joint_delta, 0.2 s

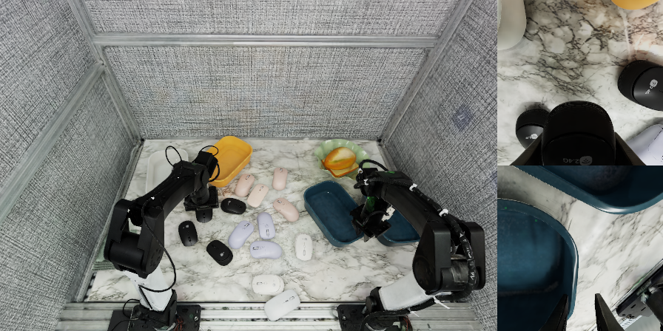R joints 1 90 64 -74 2 59, 223 -308 92, -17 -4 -98, -84 -51 17, 26. L joints -16 100 73 -55 -4 -24, 331 220 86, 15 2 -99, 14 -99 0, 60. Camera -130 69 881, 63 -1 -77, 0 -100 1

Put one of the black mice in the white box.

R502479517551476509501 L501494510488500506479
